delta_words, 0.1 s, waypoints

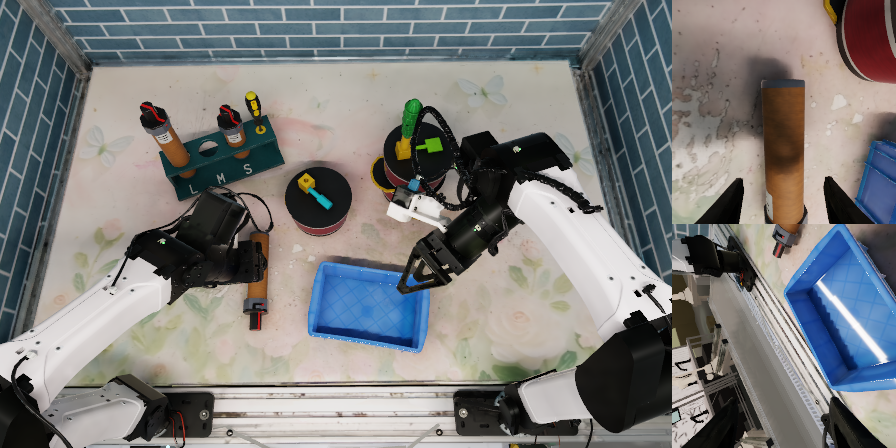R 106 649 172, -63 66 -42, 48 75 45, 63. L -165 780 235, 23 94 25, 97 -24 3, 59. Camera 845, -1 93 37, 100 1 0

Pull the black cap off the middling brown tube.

R right 2 up 1 near 6 tipnear 2 tipright 1 open 1 L right 4 down 16 away 6 tipaway 0 open 1
